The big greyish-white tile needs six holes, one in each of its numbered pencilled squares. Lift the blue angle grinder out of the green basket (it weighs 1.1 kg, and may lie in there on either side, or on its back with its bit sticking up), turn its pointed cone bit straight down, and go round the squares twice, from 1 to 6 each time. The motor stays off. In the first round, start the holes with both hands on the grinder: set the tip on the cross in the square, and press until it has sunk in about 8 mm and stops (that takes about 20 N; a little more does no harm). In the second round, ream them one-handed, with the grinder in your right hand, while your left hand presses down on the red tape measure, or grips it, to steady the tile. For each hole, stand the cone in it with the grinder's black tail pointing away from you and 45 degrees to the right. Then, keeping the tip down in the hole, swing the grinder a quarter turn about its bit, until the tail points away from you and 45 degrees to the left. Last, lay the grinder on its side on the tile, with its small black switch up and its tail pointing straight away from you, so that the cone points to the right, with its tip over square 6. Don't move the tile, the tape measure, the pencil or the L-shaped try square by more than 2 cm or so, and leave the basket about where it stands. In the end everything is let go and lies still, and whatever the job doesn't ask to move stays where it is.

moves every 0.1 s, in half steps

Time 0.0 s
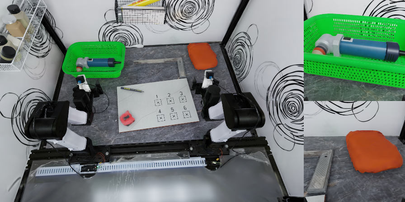C562 R566682388506518598600497495094 L406684378487518598599494514093

L499498511499496496485
L497496519496494493485
L493486543493484481492
L489478561489476474500
L489472567487468466500
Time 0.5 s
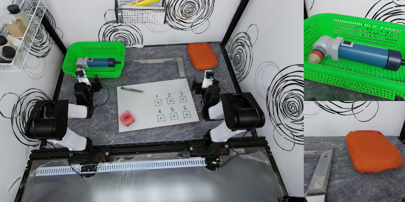C562 R566682388506518598600497495094 L406680386483521596597486520079

L485476562482464463500
L485486554477460460500
L484494548473458461500
L485506545471458460500
L484520543467458461500
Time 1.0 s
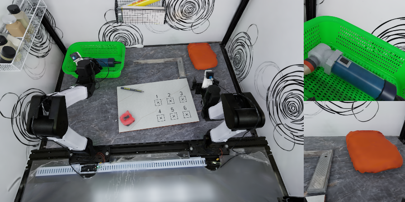C562 R566682388506518598600497495094 L405671401470533590585466541079

L486528541467458461500
L490528540469458461500
L491530537471458462500
L493530535471458462500
L492536533473458461500
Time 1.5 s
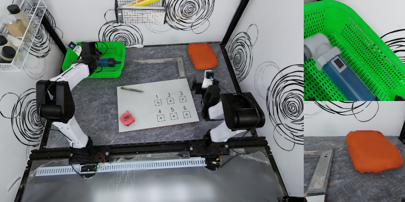C562 R566682388506518598600497495094 L404670415463552577563453562079

L495538530473456461500
L495546522473456461500
L496552518472456464500
L498562507472458464500
L500568500472460464500
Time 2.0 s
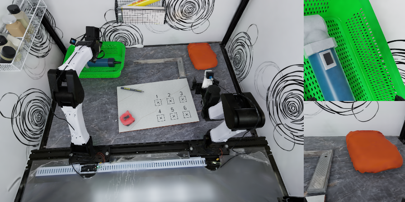C562 R566682388506518598600497495094 L405675426461568562534448578079

L502560485475470474500
L503558479475472476500
L502552477478476479500
L500546484480476480500
L500546484481480482500
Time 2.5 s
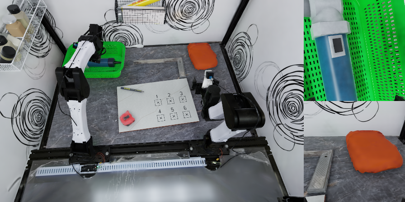C562 R566682388506518598600497495094 L408682426464579550515451586079

L495538481484484488500
L494536479485486489500
L493532479485486491500
L494532485487486491500
L494536485485486491500
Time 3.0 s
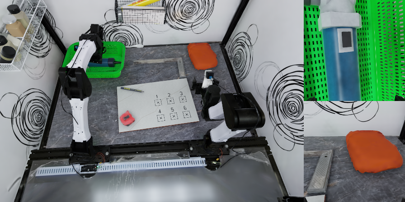C562 R566682388506518598600497495094 L409685426466583545505454589079

L494536483485488491500
L492528484488490495500
L491524482489494497500
L492518484491496498500
L492516486492496500500
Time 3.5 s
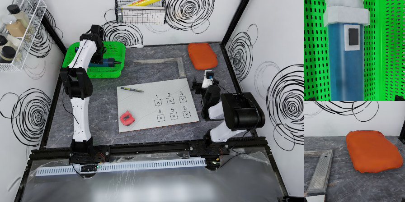C562 R566682388506518598600497495094 L409687425467585542501456590079

L490516486492496500500
L490516486492496500500
L491514488492498502500
L494512491494498502500
L497510495
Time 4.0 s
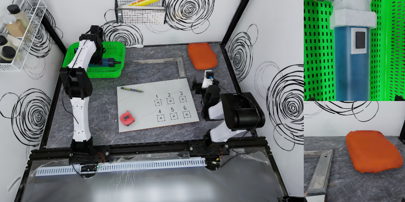C562 R566682388506518598600497495094 L408688424467586539500459591079

L499506498
hold
hold
hold
hold
L499496502
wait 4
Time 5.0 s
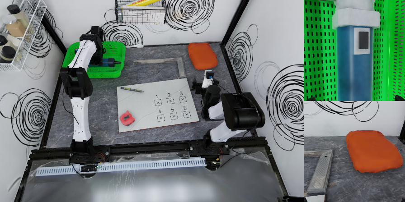C562 R566682388506518598600497495094 L408689424467586538500459591079

hold
hold
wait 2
L500516508
L498530517
L499552527
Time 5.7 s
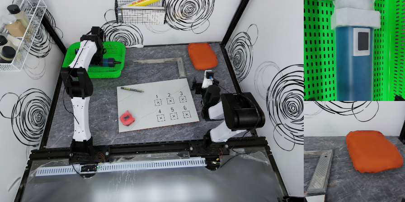C562 R566682388506518598600497495094 L408692425466586538500460592079

L498560533
L498556532
L498532525
L497520521
L497512521
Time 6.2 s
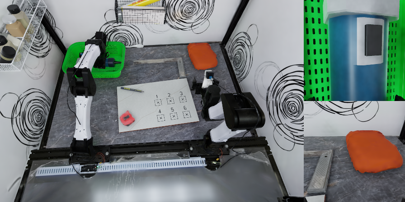C562 R566682388506518598600497495094 L408702429466587537500461592079

L497514521
L496520518
L495518514
L497514511
L495510514
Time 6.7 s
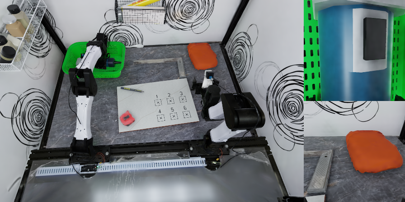C562 R566682388506518598600497495094 L408706431466587537500460592079

L495508514
L496506507502500499495
L496506501502500499495
L496502499502500499488
L495502497502500499490
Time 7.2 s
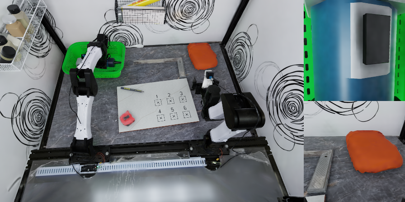C562 R566682388506518598600497495094 L408708431466586538500460592068

L495498497502500499460
L497496497501502498460
L499492496501502498460
L499492496499502498460
L499492496499502498460
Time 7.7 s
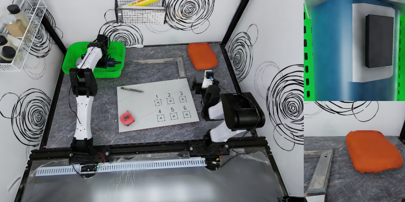C562 R566682388506518598600497495094 L408708431465586538500459591057

L499492496
L499492496
L499494496
L499492496
L499494498
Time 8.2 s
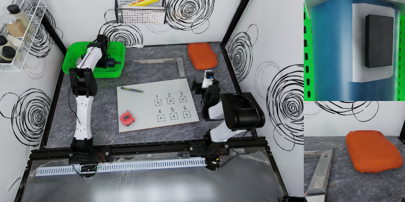C562 R566682388506518598600497495094 L408708431466586538500459591057

L499494498
L499494498
L499494498
L499494498
L499494498
L500494500
L500494500
L498494501
L499492502
L501492502
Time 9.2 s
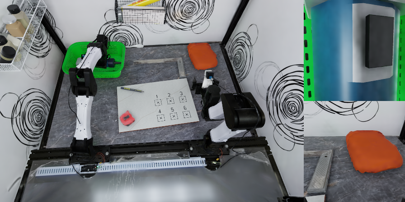C562 R566682388506518598600497495094 L408708431466586538501460592057

L499494502
L499494502
L499494502
L499494502
L499494502
L499494502
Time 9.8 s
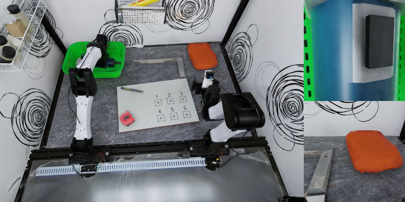C562 R566682388506518598600497495094 L408708431467586538501460592057

L499494502
L499494502
L499494502
L499494502
L499484504504498501490
L498474509507498502490
L497448513513498503490
L497422521519498503490
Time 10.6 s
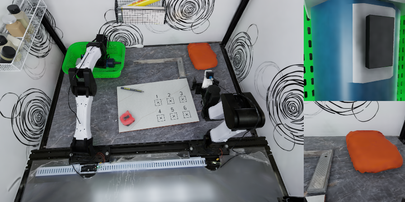C562 R566682388506518598600497495094 L408708430467587537500461592057

L496392526526498506490
L495362530533498506490
L495338530537500507490
L495340536539500508490
L496344547542502512490
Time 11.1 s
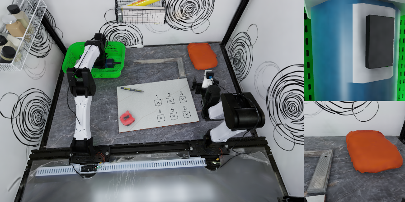C562 R566682388506518598600497495094 L408705427470590533497465594057

L493354553545502515490
L494364555545502515490
L493342551547502515490
L495346553547502515490
L493354553545502515490
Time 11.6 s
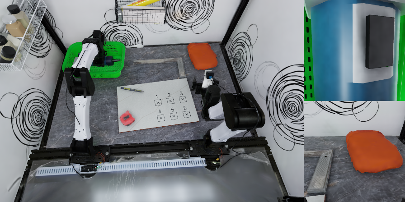C562 R566682388506518598600497495094 L408699427471588536497461592057

L496350540541502514490
L497348530537502515490
L497360530535502514490
L497348528537502513490
L496356534539502515490
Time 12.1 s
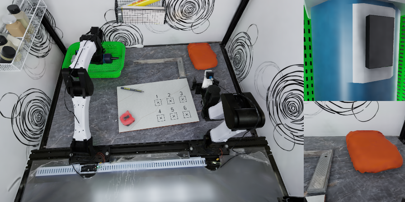C562 R566682388506518598600497495094 L408692425471588536497461592057

L499350529538502513490
L498364532538502513490
L497376536537502513490
L496386540537502513490
L497396542537502513490
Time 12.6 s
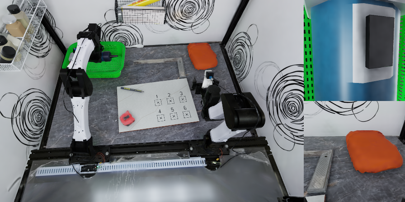C562 R566682388506518598600497495094 L408687423471588537497460592057

L497400542537502513490
L497404542535502514490
L497408542535502514490
L496418540532502512490
L495440536526500512490
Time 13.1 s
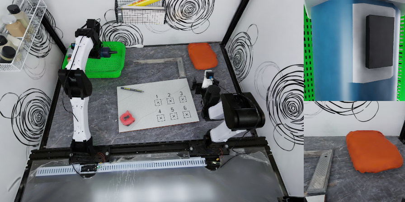C562 R566682388506518598600497495094 L408677425469584545500452588057

L494466531519498508490
L492492525512498505490
L494510518
L498520509
L499522504
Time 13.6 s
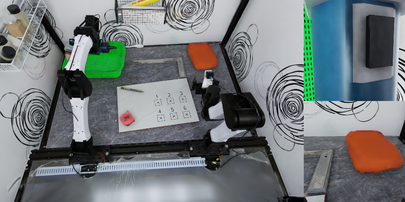C562 R566682388506518598600497495094 L407672429466578552501445584057

L499524502
L500518500
L500514500
L502514499
R494500502499498498485 L501510498496506499490
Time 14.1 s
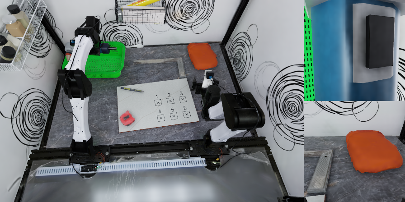C562 R566682388506518598600497495090 L407674429466579551501446584057

R490500503499496496485 L505504495494512500490
R479498506497494490492 L507494488494524500490
R467498509496490485500 L511484480491536498490
R457496511494486479500 L515472469491548496490
R458488513496486476500 L517448469497554495490
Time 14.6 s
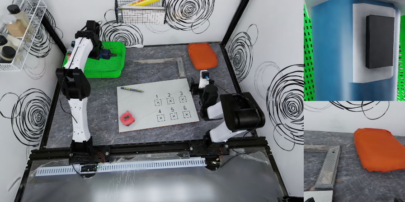C562 R561683388500520598600491502079 L408679425471584547517456588057

R458488513495488474500 L519432468503558495490
R457492511495488474500 L522428472507560494490
R457496511495488472500 L528436472507562494490
R460498513495488472500 L532450473506564492490
R458494513495488472500 L538464470504566491490
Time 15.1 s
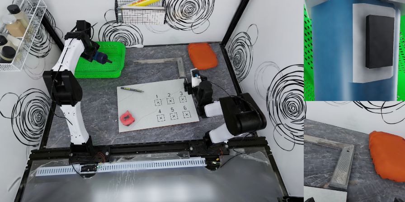C562 R550683390492524597596477513079 L408673416485585550545461580057

R456490514495488474500 L541470469503568489490
R455490512495490474500 L541472467505568488490
R457492509495490472500 L543468468509568487490
R457494509495490472500 L545464466511568487490
R457494509495488472500 L547460467512568484490
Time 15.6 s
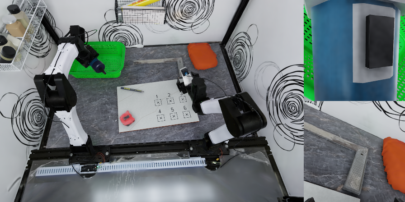C562 R540683391486529595590464524079 L409674406501589546571467563057

R457492511497488472500 L549460467514570482490
R457494509497488472500 L550462462514570482490
R457496509495488472500 L552466455511570480490
R456500507495488472500 L553470451511570479490
R459502509492488471500 L556472444510572477490
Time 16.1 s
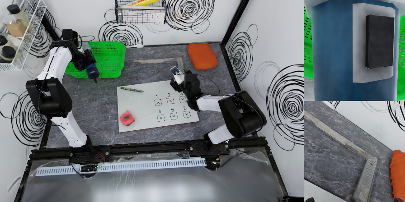C562 R530682392481533592580451534079 L409673398513589544589470535057

R460506506492488471500 L558474437508572475490
R460504506492488471500 L562476430506574474490
R462504504492488471500 L566476427505574472490
R462502504492488471500 L569478424506574469490
R462502504492488471500 L572482419505572466490
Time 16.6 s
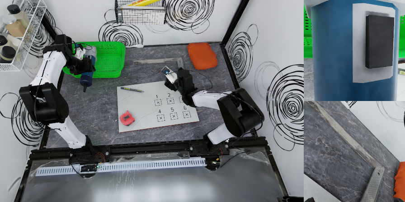C562 R520681393477539589568441543079 L409673386523590536597475501057

R462502504492488469500 L576484418503572464490
R461504502492488469500 L580486417503572462490
R463504501492486469500 L584490418502572460490
R463504501492486469500 L587492415499570457490
R461504500492486469500 L589496413497568455490
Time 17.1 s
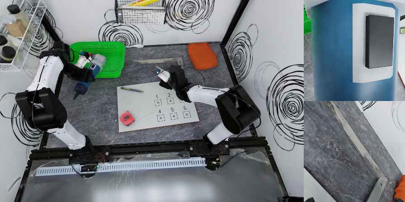C562 R511681393474546585553433552079 L411675375529592525592481465057

R458504498492486469500 L589500413494566452490
R456506497492486469500 L591504414491566451490
R456508499492486469500 L593508414489564449490
R452510498492486469500 L597512413486562448490
R451512496494486469500 L599514410482560447490
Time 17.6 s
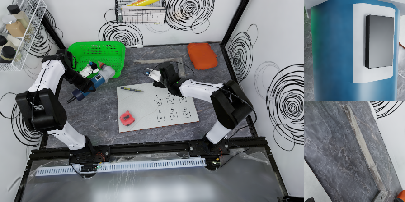C562 R501681393473553581536428559079 L413682365532594510572483433057

R449514493494486469500 L600518410478558448490
R450516492494486469500 L600518410474554449490
R468512496495492474500 L595510421472538447490
R474512494496494478500 L589510421468532448490
R478510495499494480500 L583510421464526449490
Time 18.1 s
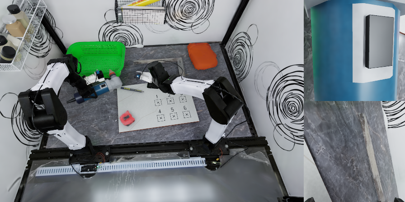C562 R491684391474558577521426564079 L416686360532595501548485414057

R474508496499494480500 L584516418462524450490
R474508496499494482500 L585516416458520451490
R485504498498498486500 L583512423458512449490
R489504499499498488500 L582508425456508450490
R489504499499498488500 L580508425454506450490
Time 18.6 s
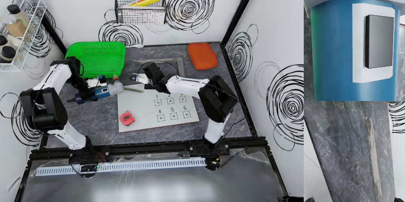C562 R487685390475561575513425565079 L417689358530595497535486407057

R483504498499498488500 L581512421452506451490
R481504497499496488500 L582512417452506451490
R482504496499496490500 L583510414450504451490
R491502498500498492500 L580504417450500451490
R496502501500500492500 L579500422452496451490
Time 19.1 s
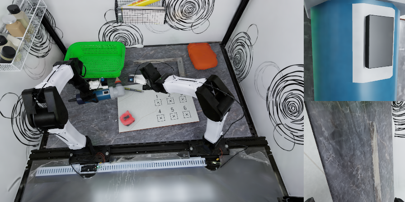C562 R484686389475562574509425566079 L418691357529596494528486405057

R499500502500500494500 L577498422452492451490
L577498422450492451490
L577496422450490451490
L577496422450490449490
L577492424452490451490
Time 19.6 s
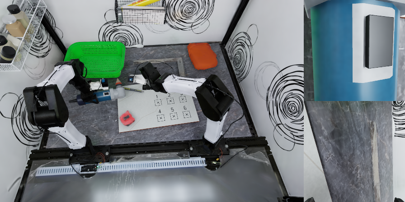C562 R484686390476562575508425565079 L418694356529595489527481405057

L576480428458490451490
L575466437465488453490
L569460447472488456490
L562462453475488459490
L555466459478490464490
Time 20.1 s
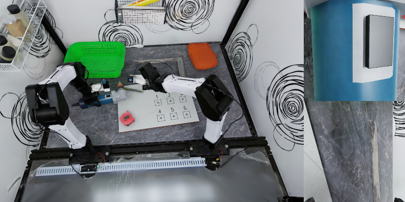C562 R484686390477563574507425565079 L422695352536591482527471408057

L549468465481492468490
L542472470484494471490
L537476476488494476490
L530480482491496480490
L524484488494496483490
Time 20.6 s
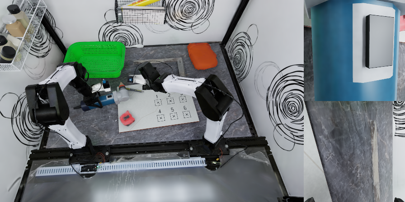C562 R484686390477563574507425565079 L426693348545586477526463411057

L517488494497498488490
L512492497498498492490
L506496500
hold
hold
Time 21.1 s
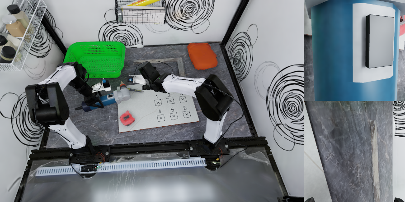C562 R484686390477563574507425565079 L428691347549584476525460412057

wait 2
L498504515
L497508528
L495524553
L495538576
L495532561
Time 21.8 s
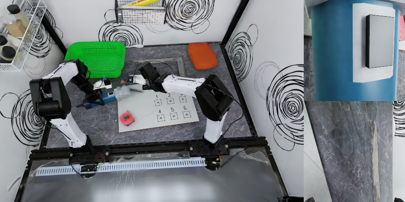C562 R484686390477563574507425565079 L428695354549583474525458413057

L497542550
L497544538504500501490
L497538530
L497544528
L497540521506500500490
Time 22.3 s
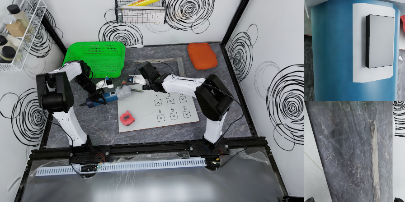C562 R484686390477563574507425565079 L428702358549583473525457413057

L498532517506500500490
L499534511
L499536504
L498530501
L498530501
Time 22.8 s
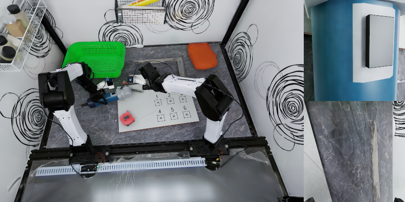C562 R484686390477563574507425565079 L427706360549583475525459412057

L497528503502502501490
L497528503
L496530501
L494530500501502504490
L494526500
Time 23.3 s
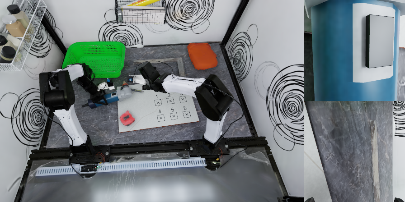C562 R484686390477563574507425565079 L427708360549583475525459412057

L494522500
L494522500
L494522500
L494522500
L494522500
L494522500
L494520500
L494520500
L494520500
L494520500
L494520500502502506490
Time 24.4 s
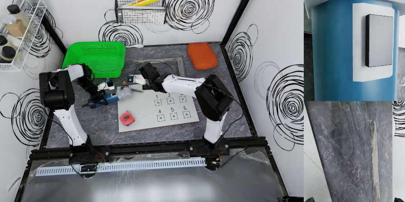C562 R484686390477562575507425565079 L427709360550583476525459412057

L494520500502502506490
L494520500502502506490
L494520500500502506490
L494520500500502508490
L496510499501502504490
L500502500500500500490
L500502500500500500514
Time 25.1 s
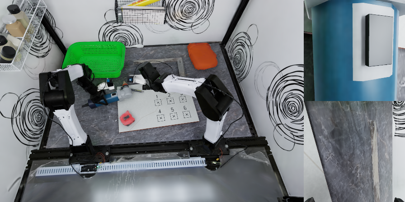C562 R484686390477562575507425565079 L427709360550583476524459412057

L499502498500500500508
L499502498500500500517
L488508495498502509508
L480510495498504515506
L478512493498504517500
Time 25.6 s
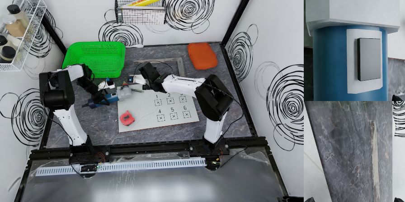C562 R484686390477562575507425565079 L431707361557579477523458412074

L475502498498504517500
L473492501498504517500
L471466514498504515500
L467442525500504515500
R495498495 L464426528502500514500
